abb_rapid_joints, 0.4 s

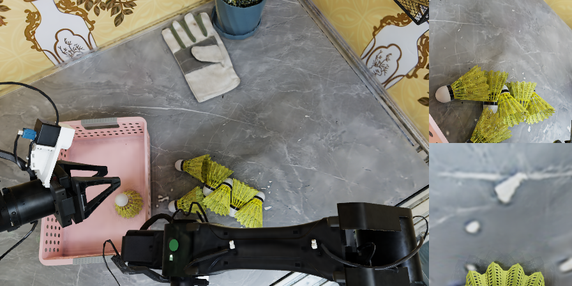R joints 60 118 86 -60 -2 -95, 184 22 33, -1 -2 -100, 42 91 -3, 63. L joints -10 104 87 -56 60 29, 353 95 216, 0 -88 -48, -75 -32 58, 50. Camera 159 -3 745, 28 -16 -95, -49 -87 0
T_ROB_R: MoveAbsJ [59.9,117.8,85.6,-59.5,-1.5,-95.1], vmax, fine, tool0;
T_ROB_R: g_MoveTo 63.3;
T_ROB_L: MoveAbsJ [-9.7,103.9,87.3,-56.0,59.9,28.7], vmax, fine, tool0;
T_ROB_L: g_MoveTo 50.0;

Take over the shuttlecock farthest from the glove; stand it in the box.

T_ROB_R: MoveAbsJ [61.5,109.3,83.1,-58.7,2.2,-80.6], vmax, fine, tool0;
T_ROB_R: g_MoveTo 57.7;
T_ROB_L: MoveAbsJ [-10.3,102.4,85.5,-53.7,60.2,25.8], vmax, fine, tool0;
T_ROB_L: g_MoveTo 49.3;
